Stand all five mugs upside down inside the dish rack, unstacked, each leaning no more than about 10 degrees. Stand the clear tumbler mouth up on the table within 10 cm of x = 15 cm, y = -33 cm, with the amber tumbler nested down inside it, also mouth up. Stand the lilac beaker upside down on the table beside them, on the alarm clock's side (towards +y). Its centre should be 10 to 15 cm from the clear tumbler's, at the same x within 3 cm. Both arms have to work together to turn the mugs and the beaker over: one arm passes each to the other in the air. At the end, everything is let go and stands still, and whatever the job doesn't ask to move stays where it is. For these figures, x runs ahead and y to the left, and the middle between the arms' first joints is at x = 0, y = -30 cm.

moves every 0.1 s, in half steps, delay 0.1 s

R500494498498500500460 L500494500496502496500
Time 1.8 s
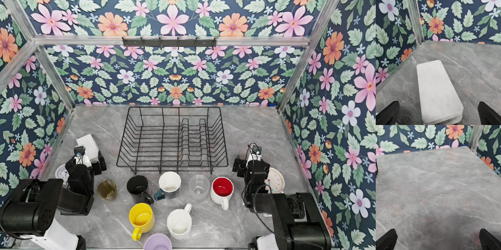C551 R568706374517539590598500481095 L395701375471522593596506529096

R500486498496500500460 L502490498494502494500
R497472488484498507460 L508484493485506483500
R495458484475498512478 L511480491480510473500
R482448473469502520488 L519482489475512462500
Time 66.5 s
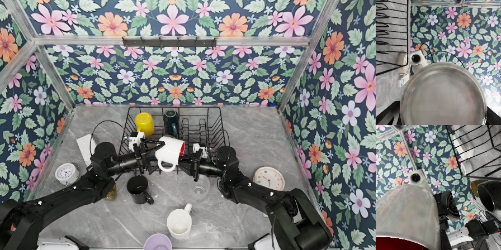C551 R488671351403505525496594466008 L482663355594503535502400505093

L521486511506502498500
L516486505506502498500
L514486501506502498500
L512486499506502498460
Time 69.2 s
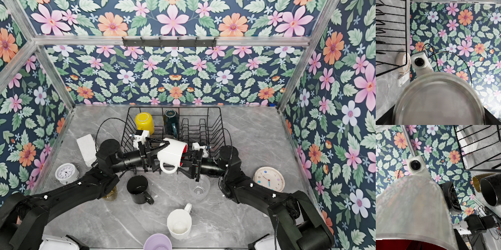C551 R491669347402504520498595469034 L485664355594506532504400506084

R565572480472508472500 L463520517496494526490
R561586476467512460500 L459522523499494538490
R544588465466512448500 L462502533509494545490
R525586460466510442500 L463480541517496547490
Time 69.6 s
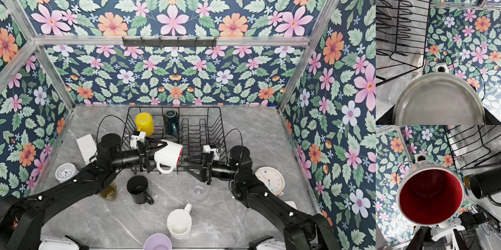C551 R499669344404515524507595468034 L480670359591525534521403514084

R511582459466508438500 L465478544519496551490
R507590453463508434500 L463490549516494555490
R511596451461510430500 L463510551510494559490
R517598449463512428500 L459524551506492562490
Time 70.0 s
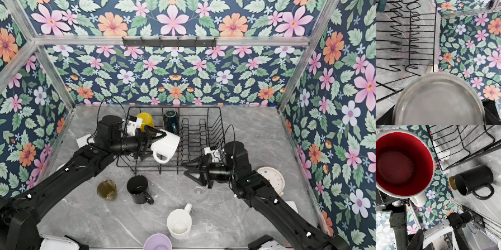C551 R496670339410536524527590466034 L477664368582542539544410505084

R519594449465512426500 L457526549506492562490
R523592448467512426500 L457520549506492560490
R525592448467512424500 L459512549508494560490
R529596448467512424500 L461508549508494560490
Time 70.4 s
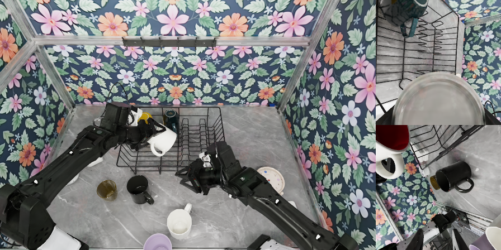C551 R492672332422559521549578462034 L472667377564563544568427506084

R531594448467512422500 L461508547508494560490
R535590448467514422500 L463508545506494560490
R537584447469516422500 L463510543504494560490
R540582445469516420500 L459510543504492562490
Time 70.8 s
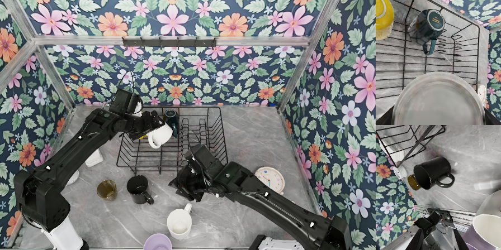C551 R488676325440578515568561459034 L469667386543577547586449506084

R544578443471516420500 L457510541504492562490
R548576445472516418500 L455510539502492564490
R546572447474514420500 L461504549508490560490
R545568453479514423500 L465500552512488553490
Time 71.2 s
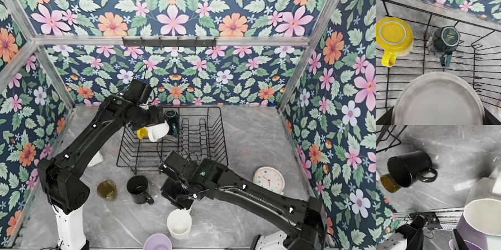C551 R483679317461592509581539456034 L467668394520584550596473506084

R552560466484514435500 L469500538511490541490
R554564474486512441500 L474510528508490534490
R557564482486512445500 L477516520508492530490
R549564483486510447500 L483518521510492525490
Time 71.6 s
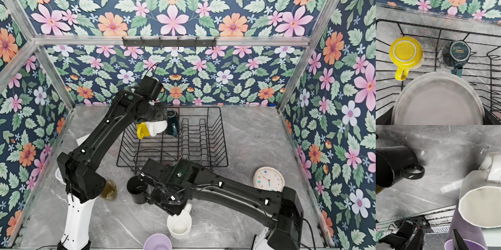C551 R481683314475597506585525454034 L466670400506584554599488508084

R551562485489508451500 L487518515507494522490
R555554486489508457500 L485516509505494516490
R559548488491508459500 L484514507505494514490
R559546490491508460500 L482518505503496512490
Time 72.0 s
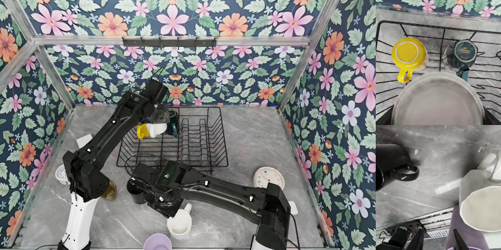C551 R479686313481598504587519454034 L467673400501584554600494508084

R557548490491508460500 L484518503503496512490
R557548490491508460500 L484514503503496512490
R557546490491508460500 L486506503505496510490
R559542490491508462500 L486498505507496510490
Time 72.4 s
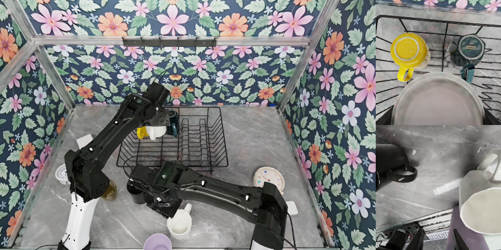C551 R478688313483599504587516454034 L466676400499585553600497508084

R559538490492508464500 L484498505505496510490
R561536490492508464500 L482494505505494508490
R561536490492508464500 L482494505505494508490
R561536490492508464500 L482494505505494508490
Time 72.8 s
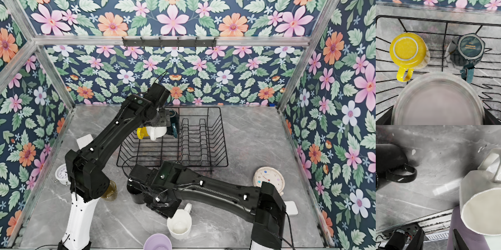C551 R479689313485599503588515454034 L466677400498585553600498508084

R557532490494508468500 L486496505504496506490
R551524490494506474500 L488496503504496504490
R543516491495504478500 L492498503
R534510492495502484500 L496498500
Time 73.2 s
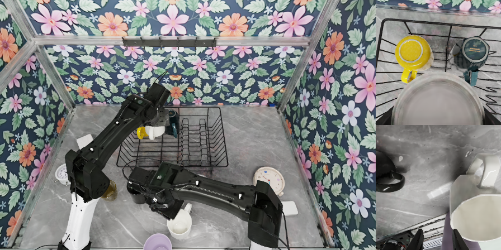C551 R483692312494600502587506451034 L465677400494584554600501509084

R522506495497500490500 L498494500
R512502497 L500492500
R506502498 L500492500
L498492498
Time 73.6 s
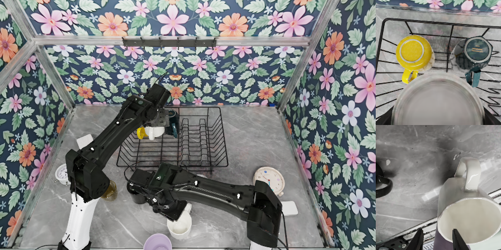C551 R486693311499600501587501451034 L465677401494584554600501510084

L498492498
L500492498
L500486498
L500486498
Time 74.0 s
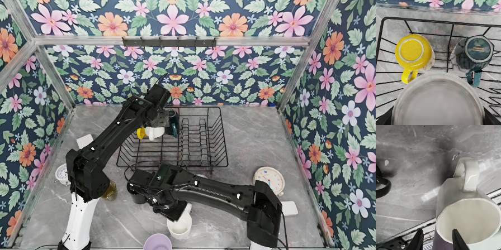C551 R486693311500600501587501451034 L465678401494584554600501510084

L500486498
L500488498
L500494500
hold
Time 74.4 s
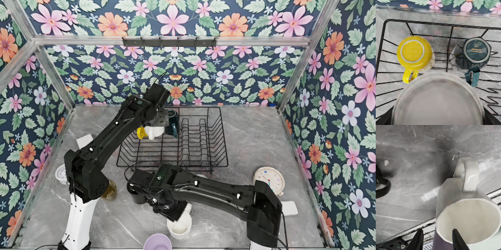C551 R486693311500600501587501451034 L465676400494583555600500510084

hold
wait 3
R490502505500500504500 L509502511504500498490
R480508507503498508500 L515500521510500493490
R480526507503498508500 L516524523512500493490
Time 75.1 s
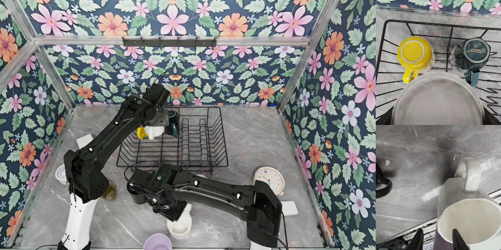C551 R485693312498600501587502451034 L465676401495583556600500510084

R484540505500496506500 L511548521510500493490
R492548503500496502500 L505576510
R494546500500496500500 L505580510
R496538498 L507570508506500496490
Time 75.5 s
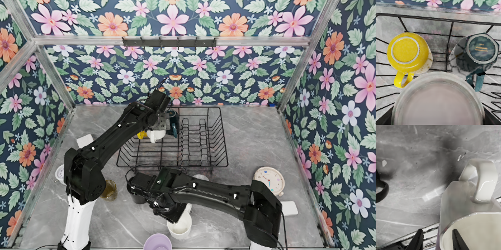C551 R485700312498600501587503452034 L465688401495583555600500509084

R498530498498496498500 L507554510508500495490
R498522498 L507536510508500495490
R496514500 L504528506506500496490
R498512498 L502524504
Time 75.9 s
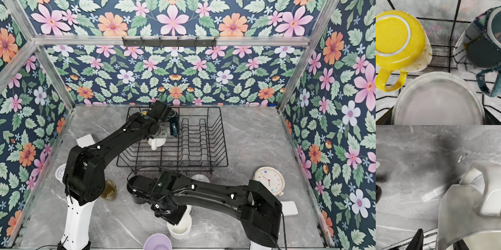C551 R486703312498600501588503452034 L465697401495583555600500509084

R498512498 L500524500
R500512498 L498522498502500500490
R500510498 L500514498
R500510498 L500510498
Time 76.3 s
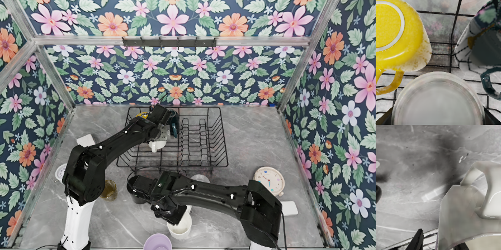C551 R486703312498600501588503452034 L465701401495583556600500509084

R500508498 L498514496500500500490
R500504498 L493518492
L493520492496500502490
L495518492
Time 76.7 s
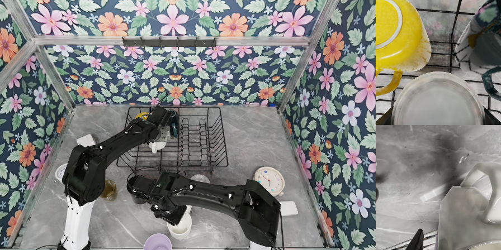C551 R486704312499600501588502453034 L465703401495583555600500509084

L498514494
R500500498500500500465 L498514494498500500514
R500500500500500500465 L496514494498500500512
R500500500500500500487 L496514494498500502511
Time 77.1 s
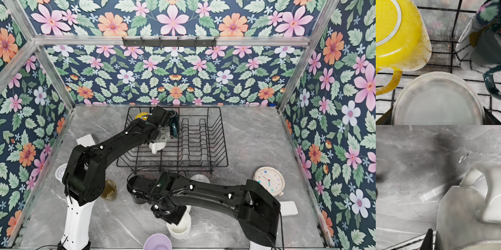C551 R485704311499600501589502453006 L465702401496582557600499509095

R500500500500502498494 L493522488494500504500
R500500500500502498494 L491536483488500507500
R500500500500502500494 L491540483486500507500
L491536485488500505500
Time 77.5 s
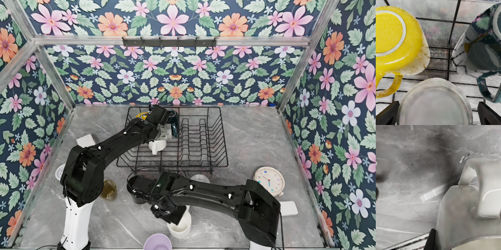C551 R485704311499600501589502454007 L465700402496581559600498509095

L493534486488500505500
L495530488490500505500
L499522492492500503500
L500520496
